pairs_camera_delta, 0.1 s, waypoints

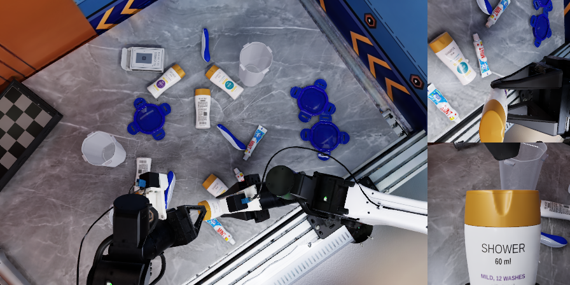R 24 142 852, -86 28 41, -24 -96 16, 36. L -44 147 777, 58 -24 78, 73 -29 -62, 46. Camera 1023, 0 -14 -99

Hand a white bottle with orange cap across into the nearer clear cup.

R: position x=-2 y=-1 z=-12 rotation rx=+0.5 ry=-2.6 rz=-0.2 grip=-36 | L: position x=+3 y=-1 z=-2 rotation rx=+0.3 ry=+0.5 rz=+0.3 grip=-1
